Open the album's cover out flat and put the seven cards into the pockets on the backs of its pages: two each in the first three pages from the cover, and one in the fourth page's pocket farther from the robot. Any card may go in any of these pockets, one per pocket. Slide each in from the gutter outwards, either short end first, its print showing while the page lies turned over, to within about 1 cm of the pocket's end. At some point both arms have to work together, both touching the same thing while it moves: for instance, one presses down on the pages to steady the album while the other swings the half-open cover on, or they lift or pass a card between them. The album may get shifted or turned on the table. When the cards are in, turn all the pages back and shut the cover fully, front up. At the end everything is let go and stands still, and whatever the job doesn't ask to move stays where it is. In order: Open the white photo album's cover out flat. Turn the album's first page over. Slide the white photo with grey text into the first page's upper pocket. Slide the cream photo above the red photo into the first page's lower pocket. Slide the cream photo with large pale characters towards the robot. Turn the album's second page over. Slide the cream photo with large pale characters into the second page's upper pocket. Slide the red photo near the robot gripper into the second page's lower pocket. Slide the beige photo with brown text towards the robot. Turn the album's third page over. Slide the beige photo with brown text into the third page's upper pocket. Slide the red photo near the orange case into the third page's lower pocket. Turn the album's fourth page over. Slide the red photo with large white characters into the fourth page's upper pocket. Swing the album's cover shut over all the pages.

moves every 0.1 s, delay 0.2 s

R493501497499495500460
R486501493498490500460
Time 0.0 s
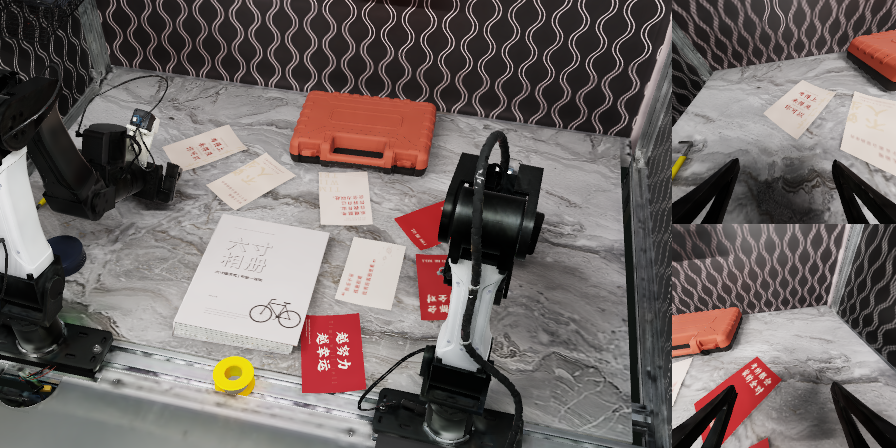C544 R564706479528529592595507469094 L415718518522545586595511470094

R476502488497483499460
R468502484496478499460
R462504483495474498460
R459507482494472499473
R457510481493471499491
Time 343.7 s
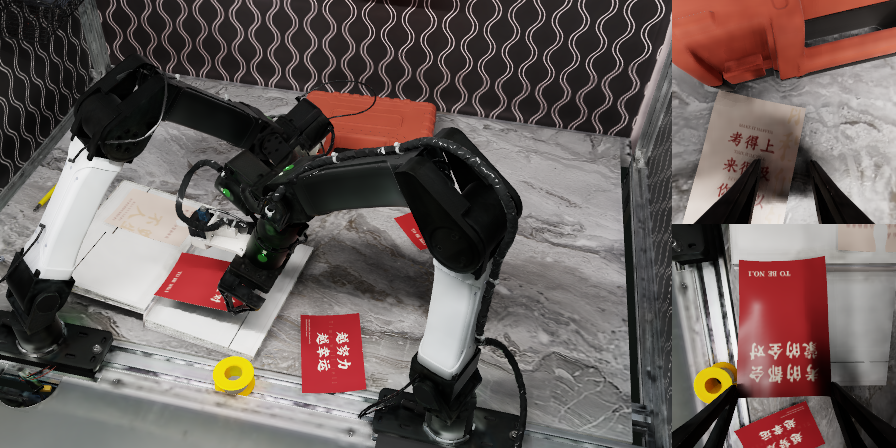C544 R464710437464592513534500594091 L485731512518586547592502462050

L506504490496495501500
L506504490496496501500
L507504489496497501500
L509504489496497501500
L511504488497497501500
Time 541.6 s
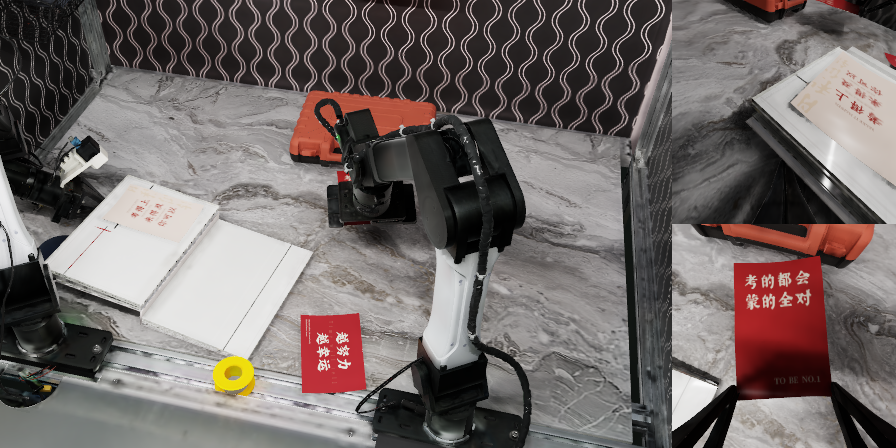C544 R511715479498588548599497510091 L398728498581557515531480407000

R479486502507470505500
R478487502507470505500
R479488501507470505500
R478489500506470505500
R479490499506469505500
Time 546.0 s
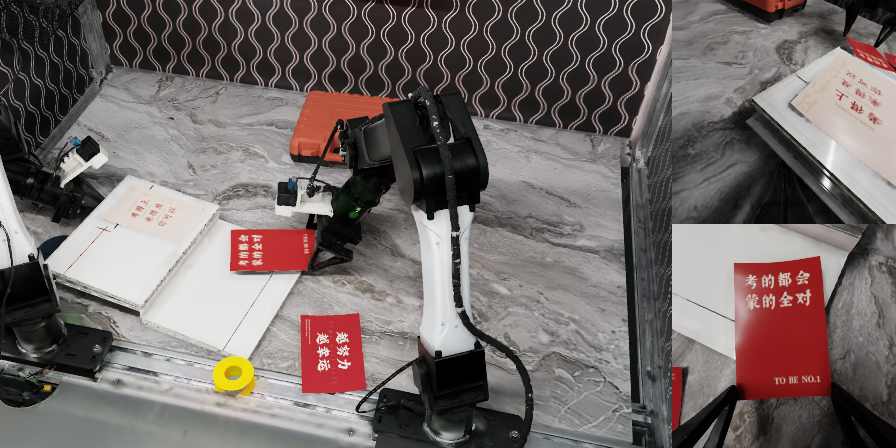C544 R487724471445583498495500600091 L398728498581557515531480407000

R500513499
R501515498
R501515497498502498500
R502514496498502498500
R502513496498502498500
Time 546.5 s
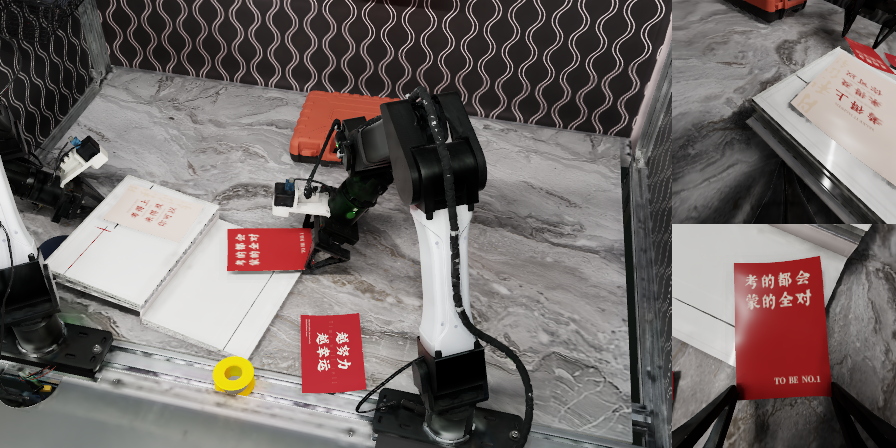C544 R486725472444583499494497600091 L398728498581557515531480407000

R503513497498502498500
R503513497498502498500
R503514497498502498500
R503514496497502498500
R503514497497502498500
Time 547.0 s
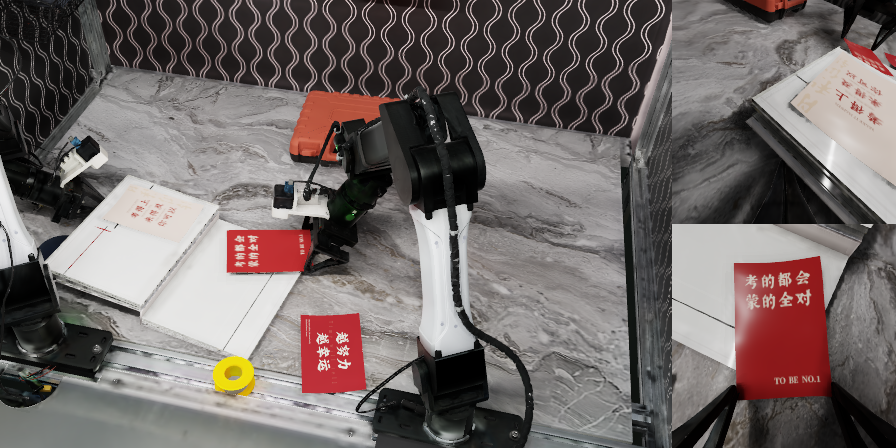C544 R485726472444583499494497600091 L398728498581557515531480407000

R503514496497502498500
R503513497498502498500
R503512497498502498500
R503512497498501498500
R503512496498501498500
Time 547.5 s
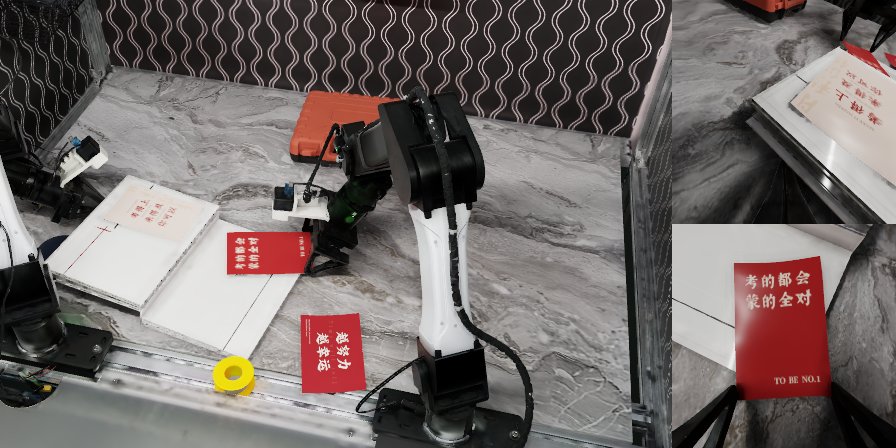C544 R485727472444583499494497600091 L398728498581557515531480407000

R503512496498501498500
R500500500500500500500
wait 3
R500501500
hold
R500502500
R500503500
R500503500
R500504500
R500505500
R500505500
R500505500
R500505500
R500505500
R500505499
R501505499
R500500500500500500500
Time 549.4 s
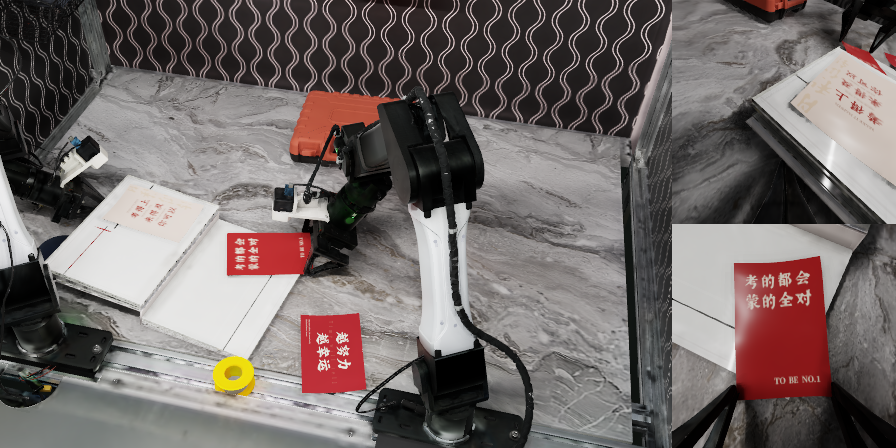C544 R485727472444583499494498600091 L398728498581557515531480407000

hold
hold
hold
R500500500500500500514
hold
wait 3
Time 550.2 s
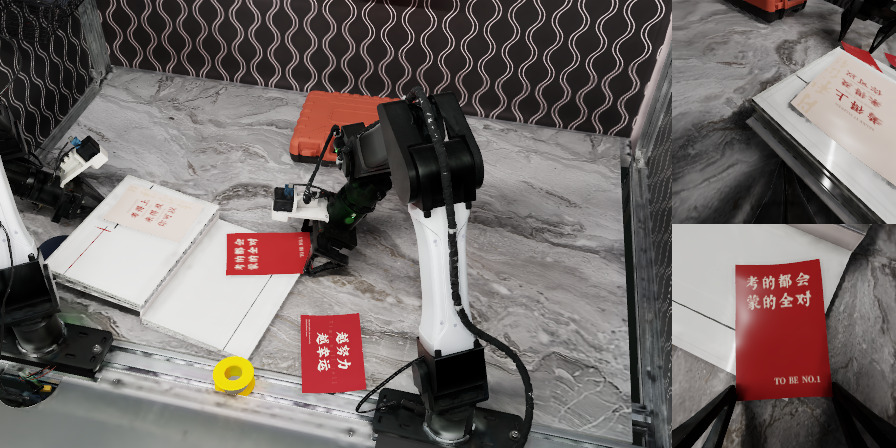C544 R485728472443582499494497600093 L398728498581557515531480407000

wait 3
R500499500
R500500500498500499500
R500501500
hold
R500501501
R500499503
R500500503
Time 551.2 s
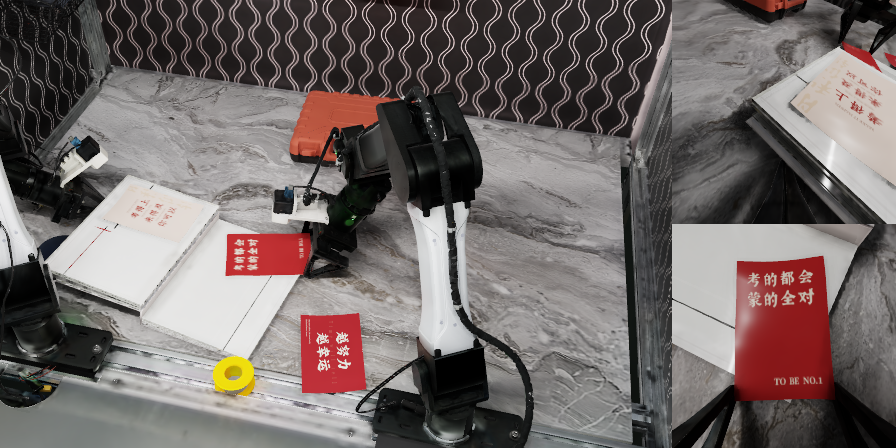C544 R485729472444583498494499600093 L398728498581557515531480407000

R500500503
R500500503
R500499504
R500499504
R500499504
R500499504
R500498504
R500498503
R500498502
hold
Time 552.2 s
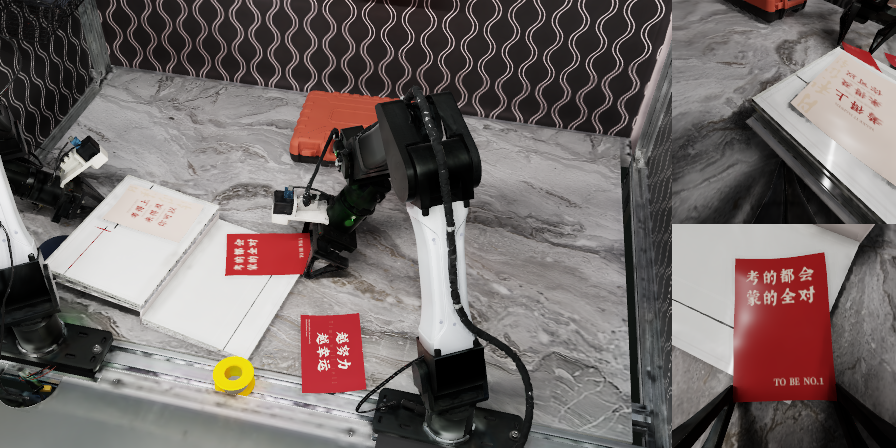C544 R485729472444583498494499600093 L398728498581557515531480407000

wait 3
R500500500500500500495
R500500500501500500495
R500500500501500500495
R500500500500500500495
R500500500501500500495
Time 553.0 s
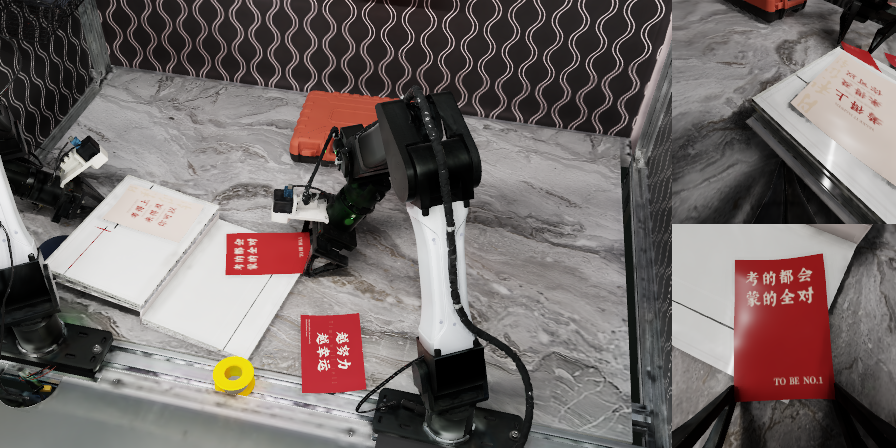C544 R485729472444583498494499600091 L398728498581557515531480407000

R500500500501500500508
hold
hold
hold
R500496500
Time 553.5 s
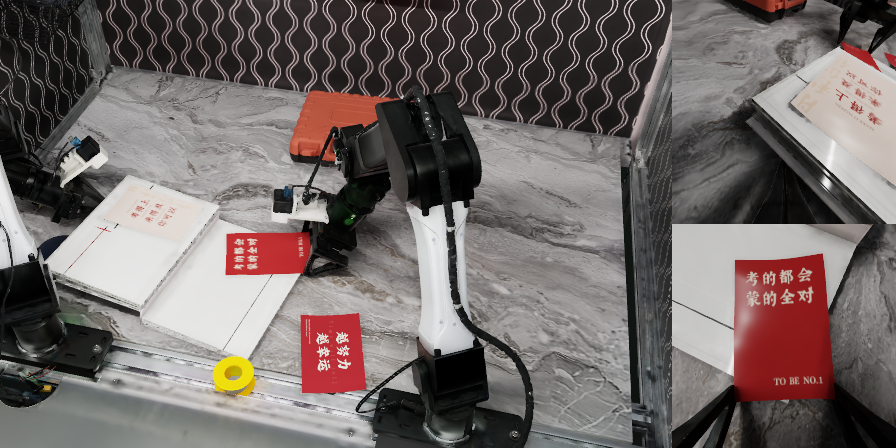C544 R485729472444583498494499600091 L398728498581557515531480407000

R501491500500500501500
R500481499500501502500
R500470500500502503500
R500455500500504502500
R499444501500506502500
R490442487500509500500
R483447472498512498500
R477463459496514496500
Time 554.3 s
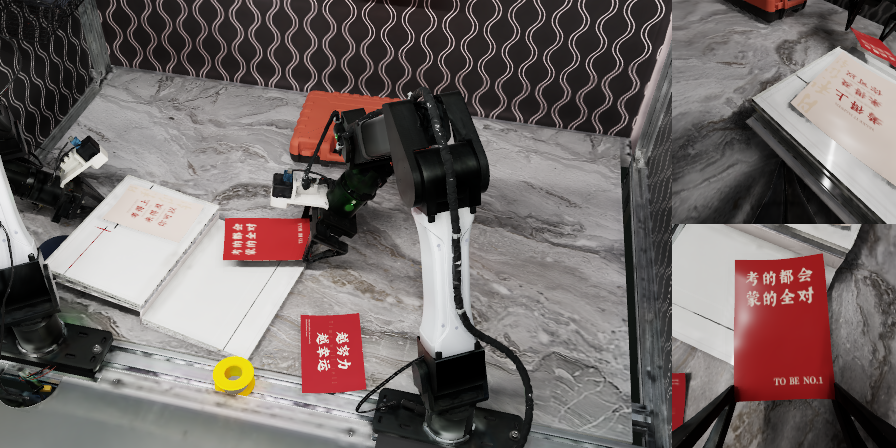C544 R485716473443582502499496600091 L398728498581557515531480407000

R477479455494516495500
R482492459494518494500
R490497475495516496500
R489497480497517496500
R485497480499518497500
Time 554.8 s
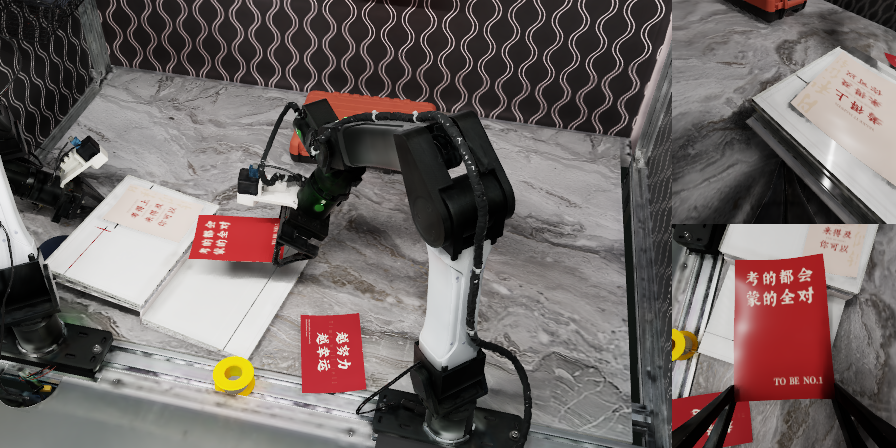C544 R475707455449586504509500600091 L398728498581557515531480407000

R481498473499519496500
R485496480500515498500
R488497488501516499500
R490499492501515499500
R490501490501514499500
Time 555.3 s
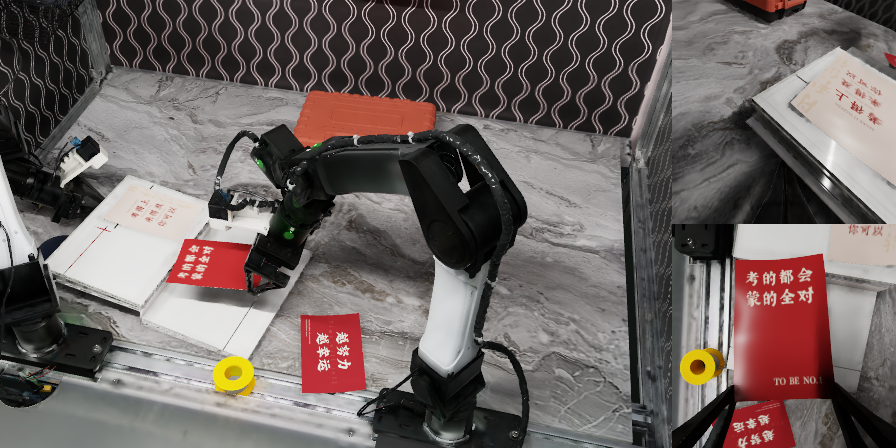C544 R469708444456589509524502597091 L398728498581557515531480407000

R489499489501511500500
R492498494502511501500
R493496497502509502500
R493496498502508502500
R493495498502507502500
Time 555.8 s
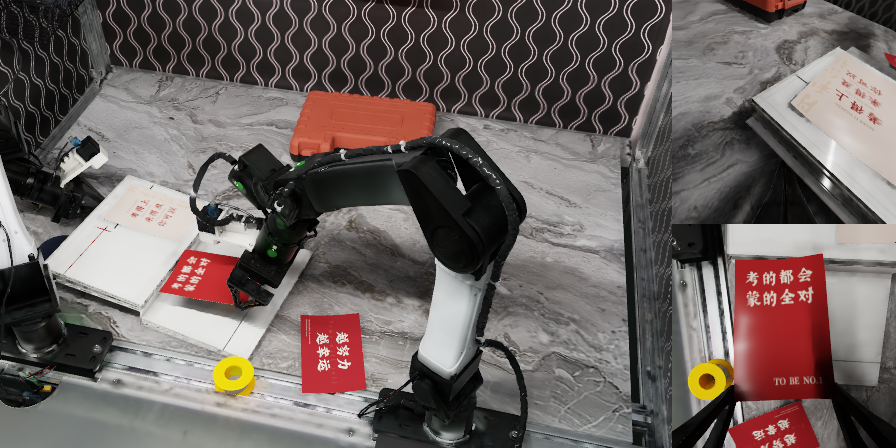C544 R466711438461591512534502594091 L398728498581557515531480407000

R493496497502506502500
R493497497502506502500
R494497498502505502500
R495496500502504502500
R496495502502503502500
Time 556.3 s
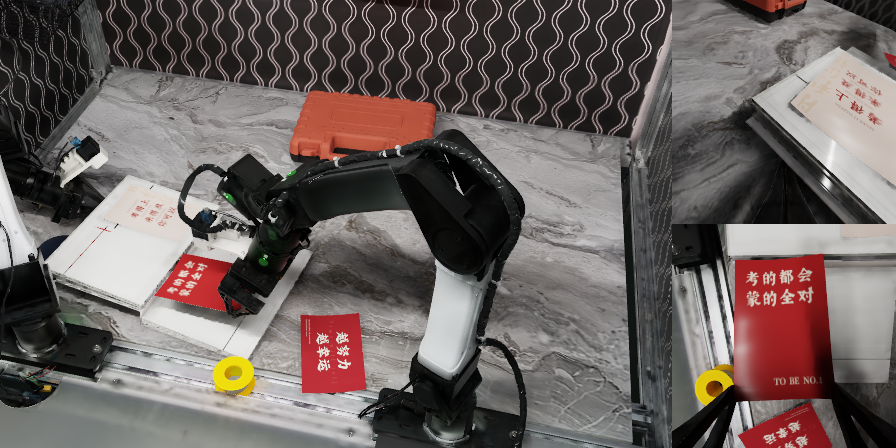C544 R464712436463592514539502592091 L398728498581557515531480407000

R497495503502503502500
R497495503502502502500
R497495503502501503500
R497495503502501503500
R497495502
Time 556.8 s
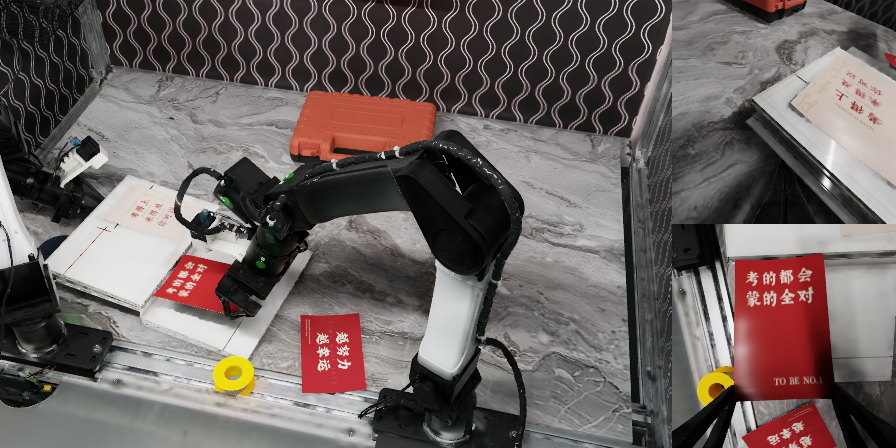C544 R464712436463592515541501591091 L398728498581557515531480407000

R498495502
R499496501
hold
hold
hold
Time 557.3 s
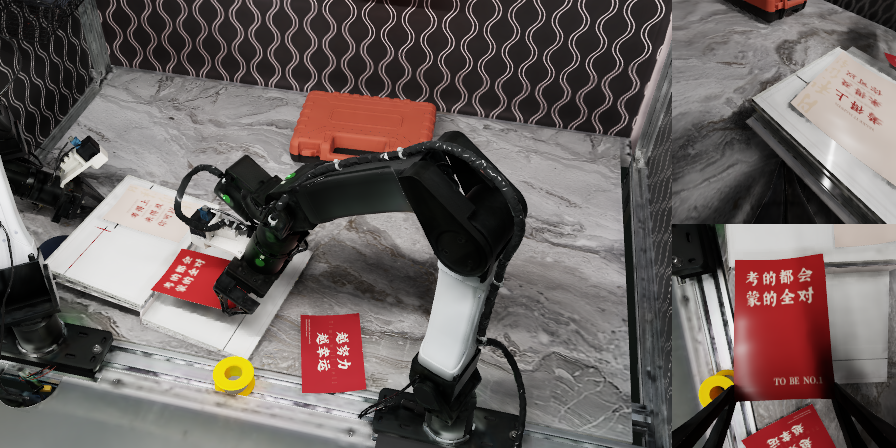C544 R463710436461590517541501591091 L398728498581557515531480407000

hold
R496503501
R493505503500500501500
R490507504
R490509504500500501500
R490511504
R490510504500500501500
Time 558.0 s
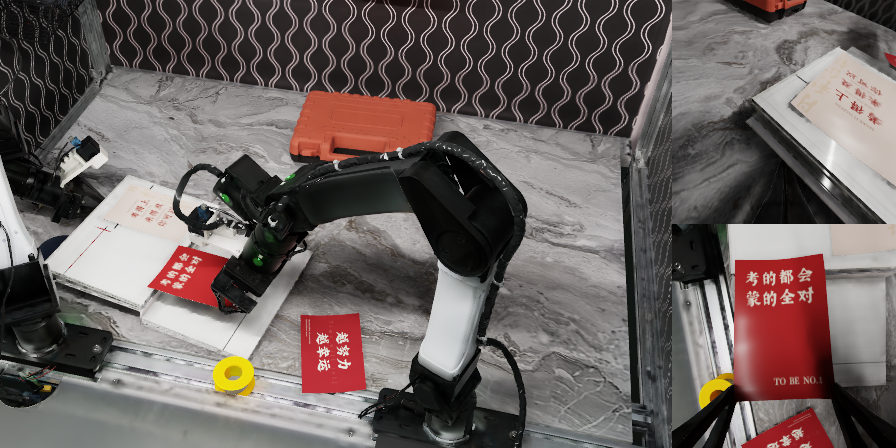C544 R461711437459590518541501591091 L398728498581557515531480407000

R490510504
R490509504
R493509503
R495507502
R497505502
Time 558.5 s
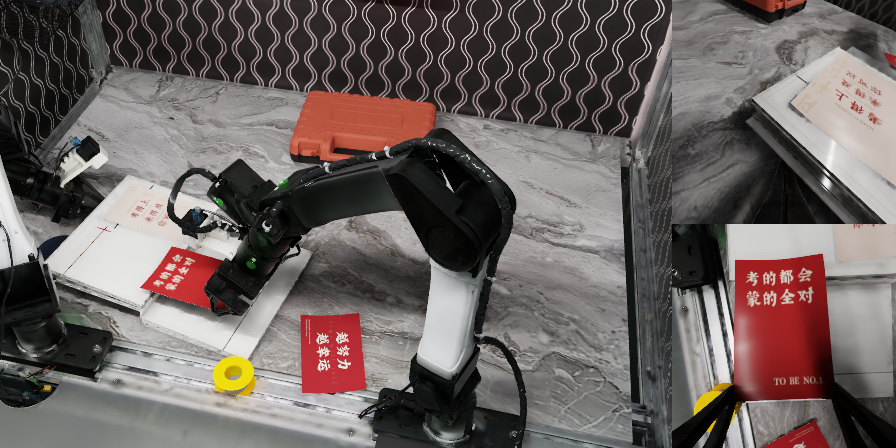C544 R459713438458589518541501591091 L398728498581557515531480407000

R497504502
R498505502
R498505502
R498504501
R498501502
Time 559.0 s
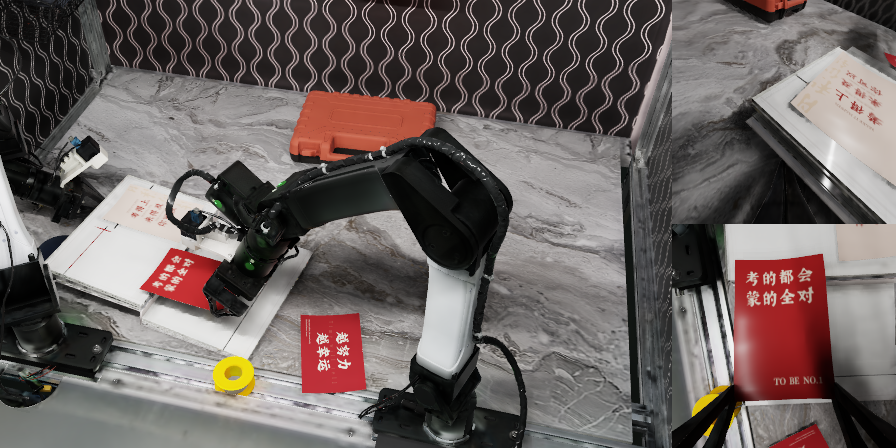C544 R458714438458589518541501591091 L398728498581557515531480407000

R497498502
R497497502
R498497502
hold
hold
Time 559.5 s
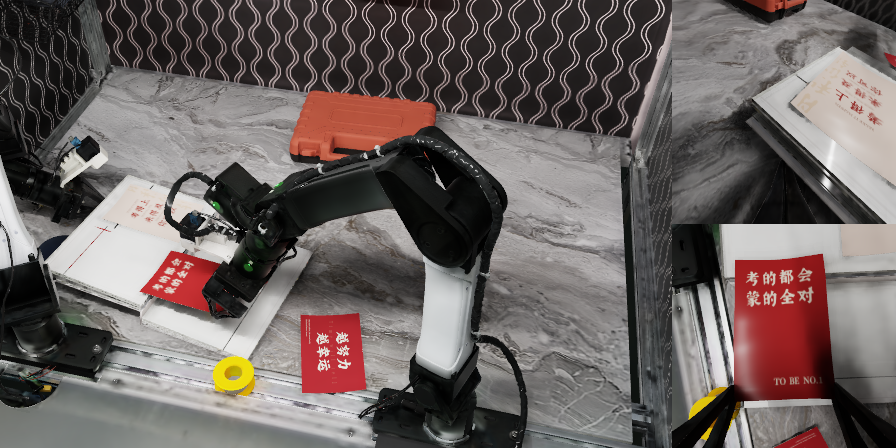C544 R458714438459589518541501591091 L398728498581557515531480407000

hold
R500501500
R501503500
R501504499
R501505499499500498500
R502506499
R503505499
R503503498
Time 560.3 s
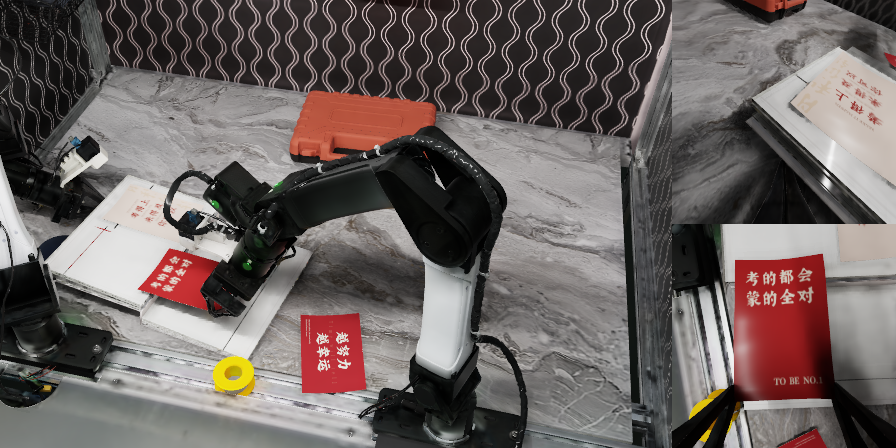C544 R457715439459589518541501591091 L398728498581557515531480407000

R503501498
R502501499
R502501498
R502501499
hold
hold
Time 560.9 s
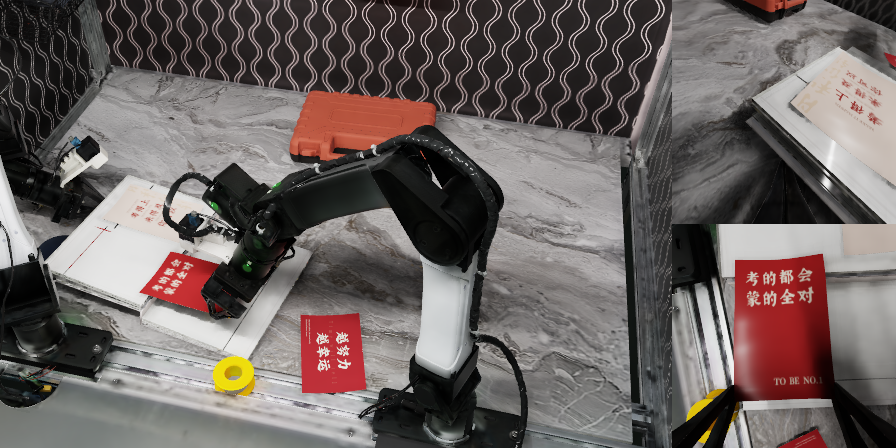C544 R458715438460590517541501591091 L398728498581557515531480407000

hold
hold
R500501500
R499501500499500499500
hold
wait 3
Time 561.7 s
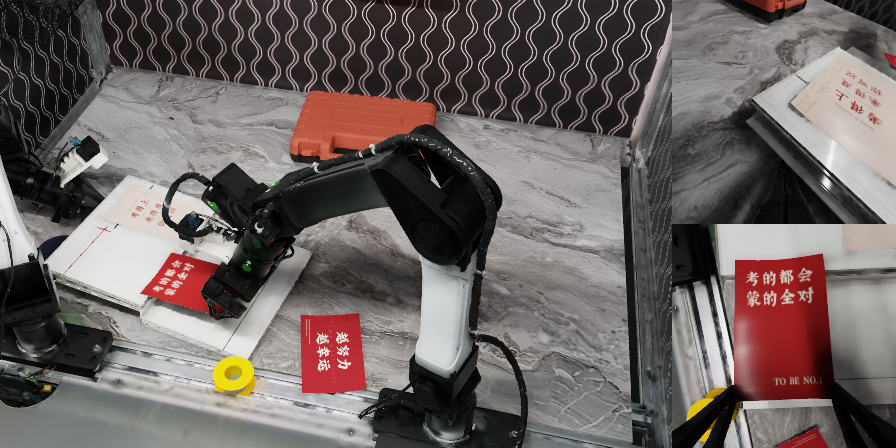C544 R458715438461590517541501591091 L398728498581557515531480407000

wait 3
R499501500
R499502500
R499503500
R499504500
R497504501
R496504501
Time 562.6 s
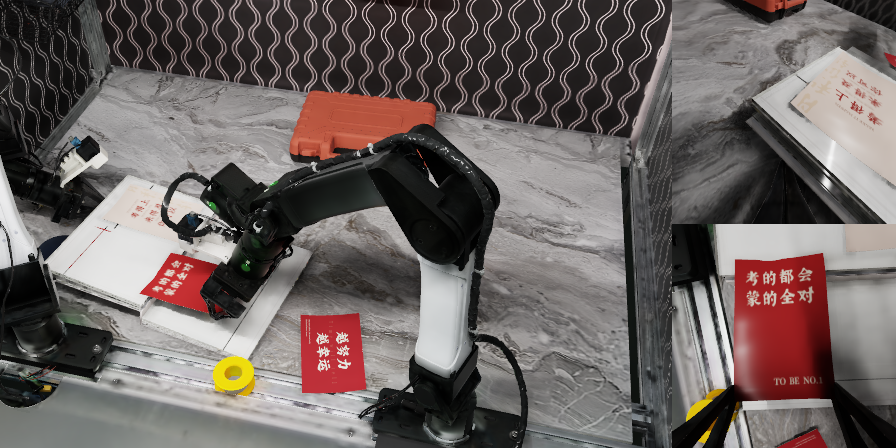C544 R457716439461591516541501591091 L398728498581557515531480407000

R495504502
R494503502
R494503502
R493502503
R493502503
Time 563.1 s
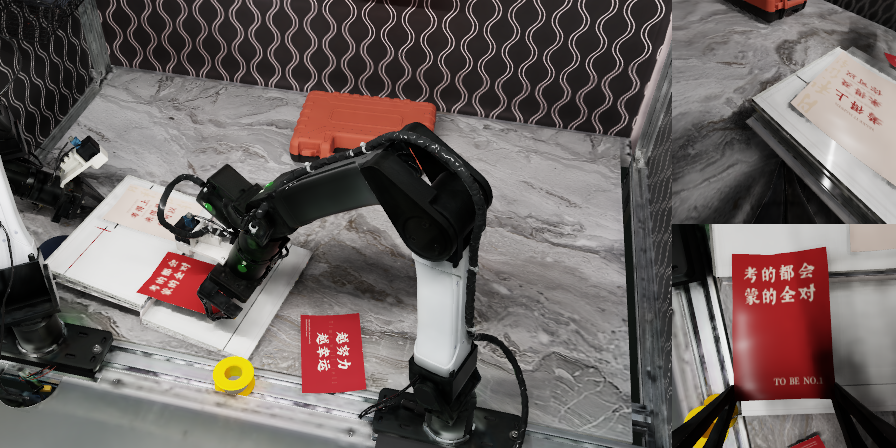C544 R456717439461591516541502591091 L398728498581557515531480407000

R493502503
R493502503
R492502503
R494501503
R496500502
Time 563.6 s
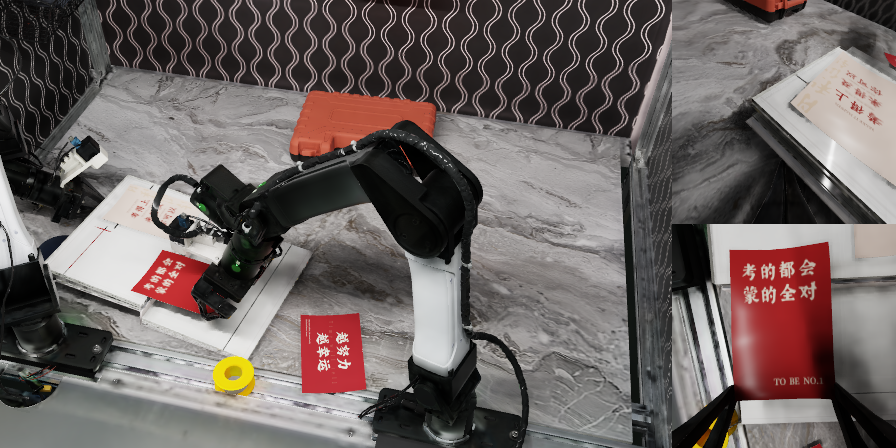C544 R453718440461591515541502591091 L398728498581557515531480407000

R498500502
R498500502
R498500502
R498500502
R499500502
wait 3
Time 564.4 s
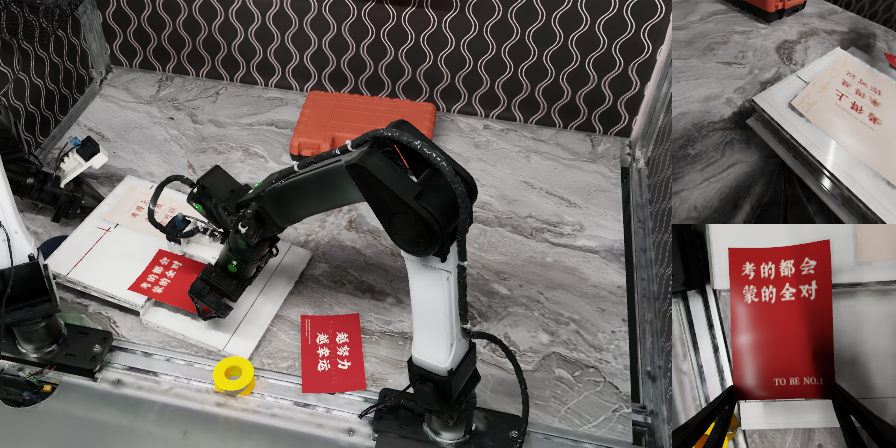C544 R453718440461591516541502591091 L398728498581557515531480407000

R498499501
R496500502501500501500
R494500503
R493500503
R492500503
R492500503501500501500
R492500503
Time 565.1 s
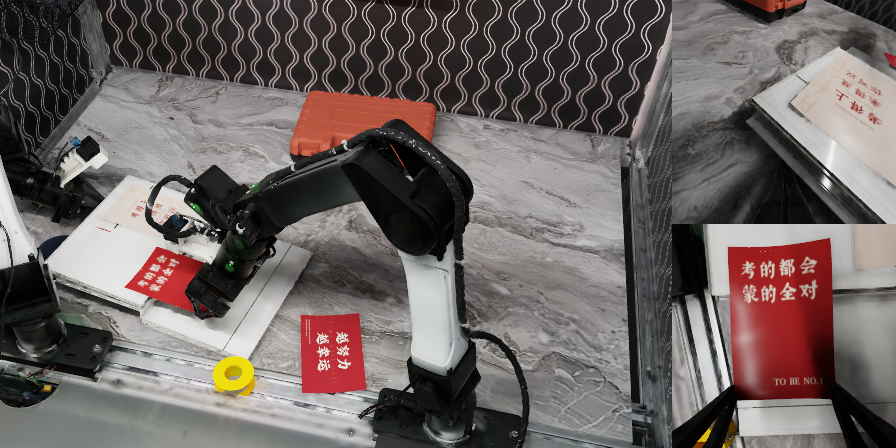C544 R451719441461590517541501591091 L398728498581557515531480407000

R492500503501500502500
R491500504
R491500504
R490499504
R489499504501500502500
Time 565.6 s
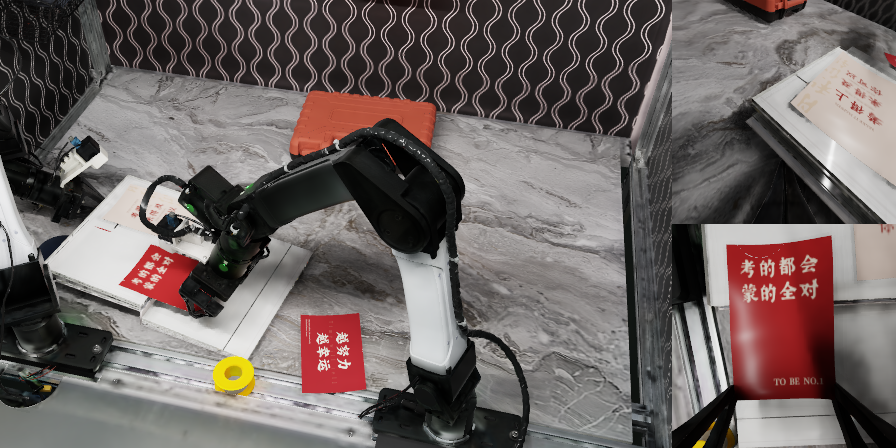C544 R448720443460590517542501591091 L398728498581557515531480407000

R491498503
R491498503
R490497504
R491497504
R490497504
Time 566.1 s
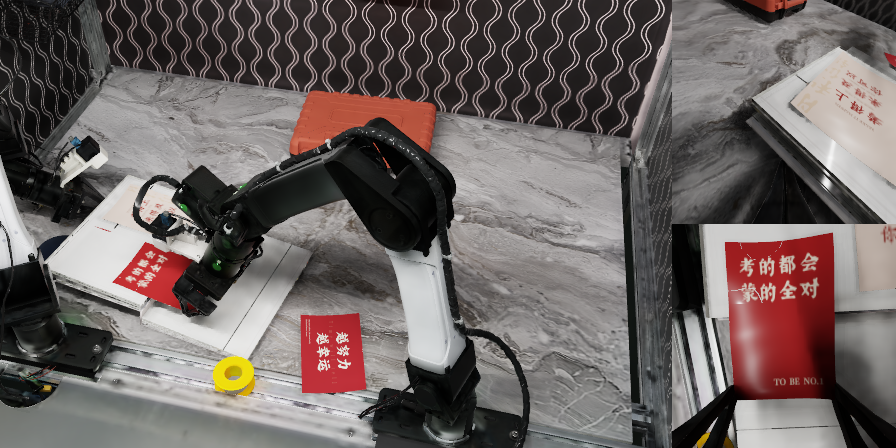C544 R445720444459590517542501591091 L398728498581557515531480407000

R491497504
R491497504
R491498504
R491498504501499501500
R492498503
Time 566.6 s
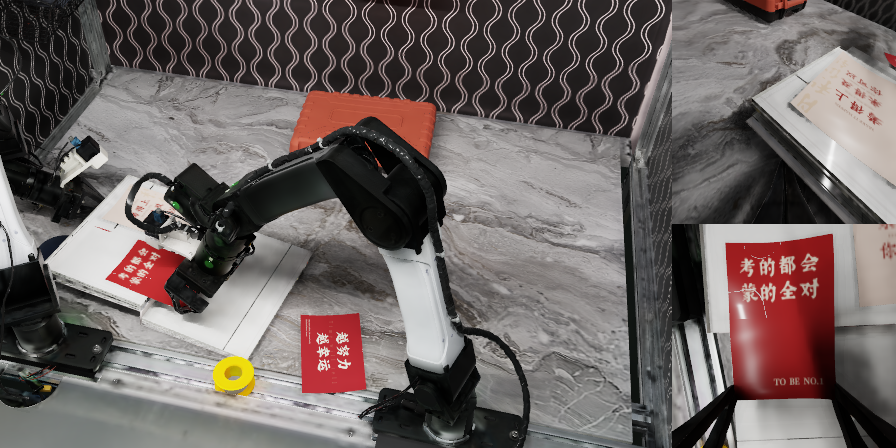C544 R443720445459589518542501591091 L398728498581557515531480407000

R492498503
R491498503
R492498503
R492498503
R492498503
